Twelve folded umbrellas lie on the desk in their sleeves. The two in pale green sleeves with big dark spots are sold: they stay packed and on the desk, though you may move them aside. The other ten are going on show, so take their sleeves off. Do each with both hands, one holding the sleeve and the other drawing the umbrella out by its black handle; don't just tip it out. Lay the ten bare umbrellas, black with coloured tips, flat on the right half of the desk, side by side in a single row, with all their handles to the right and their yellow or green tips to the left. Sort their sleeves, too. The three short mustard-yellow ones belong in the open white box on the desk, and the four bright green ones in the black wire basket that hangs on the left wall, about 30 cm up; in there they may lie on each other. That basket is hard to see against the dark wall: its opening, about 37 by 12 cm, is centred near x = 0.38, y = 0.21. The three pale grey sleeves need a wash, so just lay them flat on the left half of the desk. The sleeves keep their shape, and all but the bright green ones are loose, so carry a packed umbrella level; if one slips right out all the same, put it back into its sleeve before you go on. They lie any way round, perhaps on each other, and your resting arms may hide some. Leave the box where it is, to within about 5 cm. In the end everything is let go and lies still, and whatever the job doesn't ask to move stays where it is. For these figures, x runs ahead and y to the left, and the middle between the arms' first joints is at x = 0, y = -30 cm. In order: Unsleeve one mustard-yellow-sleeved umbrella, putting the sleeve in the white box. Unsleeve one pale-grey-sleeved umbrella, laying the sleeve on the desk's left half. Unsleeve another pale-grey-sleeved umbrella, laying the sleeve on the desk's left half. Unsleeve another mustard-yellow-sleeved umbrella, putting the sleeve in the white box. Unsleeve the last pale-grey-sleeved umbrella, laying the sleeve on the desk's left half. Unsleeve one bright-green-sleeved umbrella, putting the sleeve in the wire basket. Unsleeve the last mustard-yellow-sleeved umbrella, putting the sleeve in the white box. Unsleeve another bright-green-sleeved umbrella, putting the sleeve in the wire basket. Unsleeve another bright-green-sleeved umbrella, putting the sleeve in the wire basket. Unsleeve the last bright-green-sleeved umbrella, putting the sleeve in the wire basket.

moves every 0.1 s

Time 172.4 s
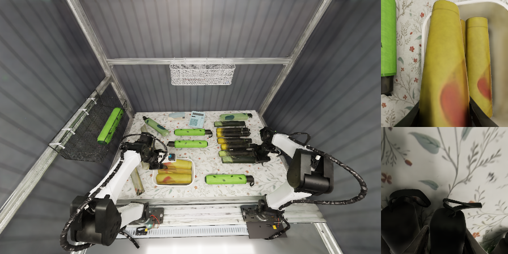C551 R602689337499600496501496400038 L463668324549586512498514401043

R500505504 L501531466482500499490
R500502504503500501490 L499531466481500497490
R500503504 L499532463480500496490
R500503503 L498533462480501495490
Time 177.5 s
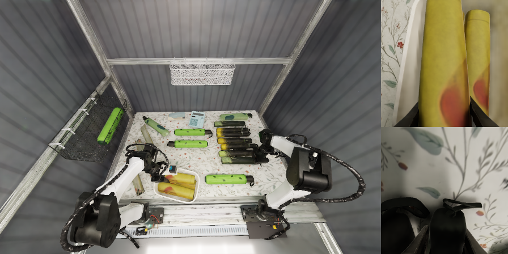C551 R602693338498600498501498400039 L467678308556582491488497401043

L503501504
L503501504
L503501504
L503501504
L501501507502498498490
L500501509502497498490
L497501513502495498490
L495501517502493499490
L492501521503491499490
L490500525504490499490
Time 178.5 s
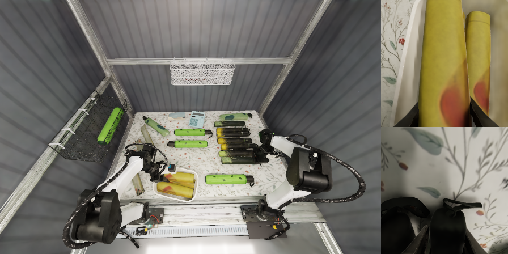C551 R602693338498600498500498400039 L466679309558581491492495400043

L489498528505489500490
L488498531505489500490
L489496532506489501490
L489496534506489501490
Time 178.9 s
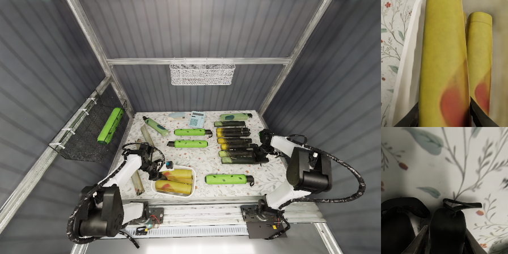C551 R602693338498600498500498400039 L462679312558581495501493400043

L490496531507490501490
L492496530507491500490
L494496526507493500490
L496495523506494500490
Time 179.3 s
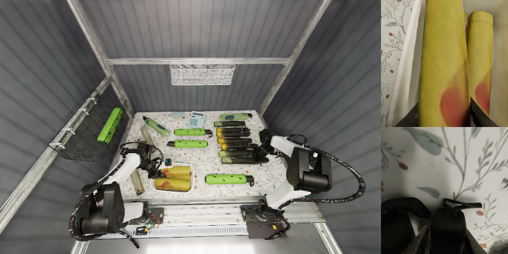C551 R602693338498600498500498400039 L460679315558581498506493400043

L498491520506495500490
L498487519506496500490
L498482519506496500490
L498476520507496500490
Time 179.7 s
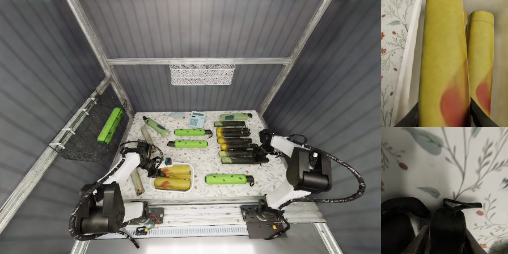C551 R602693338498600498500498400039 L459679317556583499507495400043

L500474517506496498490
L503473515505496497490
L505475513505496495490
L507478512506497494490
